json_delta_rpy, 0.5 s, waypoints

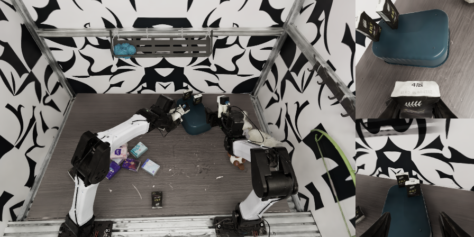R 475 -238 184, 94 30 -18, 29 -95 -6, 62. L 447 -57 131, 51 -44 -74, -83 -48 -29, 37. Camera -117 -31 879, 61 -4 -79, -4 -100 2

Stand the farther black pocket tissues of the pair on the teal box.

{"right": {"position": {"x": -35.3, "y": -8.7, "z": 5.0}, "rotation": {"roll": -1.1, "pitch": 4.2, "yaw": -0.4}}, "left": {"position": {"x": 78.9, "y": -32.9, "z": 20.0}, "rotation": {"roll": -22.3, "pitch": -8.4, "yaw": 16.0}, "grip": 0.36}}
